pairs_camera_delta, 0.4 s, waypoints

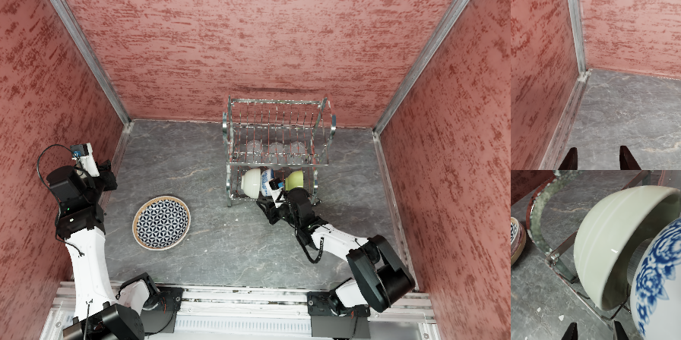R 25 112 962, -71 -25 66, 70 -41 58, 25. L -453 -15 803, -18 -58 79, 98 -15 11, 30. Camera 991, 3 -51 -86

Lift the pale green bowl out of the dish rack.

R: position x=-15 y=-19 z=-1 rotation rx=+2.7 ry=-0.9 rz=+1.1 grip=+1 | L: position x=+0 y=+0 z=+0 grip=-1
